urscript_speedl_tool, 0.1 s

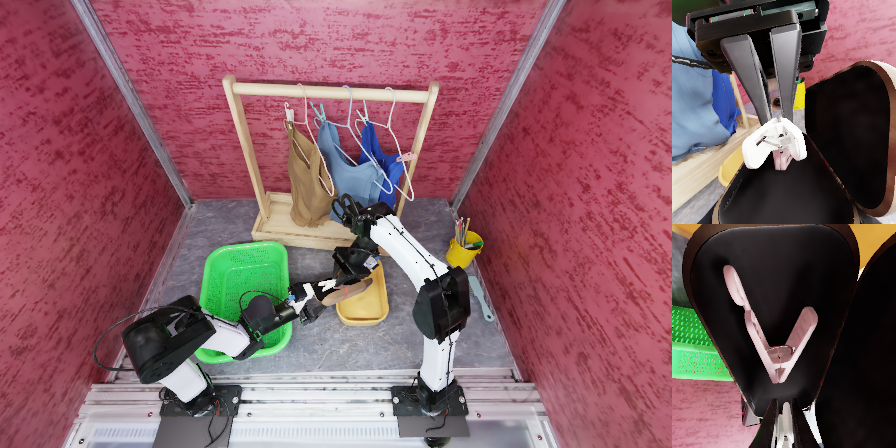R 23 703 378, -49 80 -34, 53 -3 -85, 11. L -13 733 359, 88 -2 48, 48 15 -86, 61. Camera 899, 2 77 64, 100 -3 0

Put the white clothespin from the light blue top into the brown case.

speedl(in_tool([0.001, -0.001, 0.004, 0.00, 0.00, 0.00]), a=5) # right
rq_move(242) # right
speedl(in_tool([0.000, 0.000, 0.000, 0.00, 0.00, 0.00]), a=5) # left
rq_move(123) # left
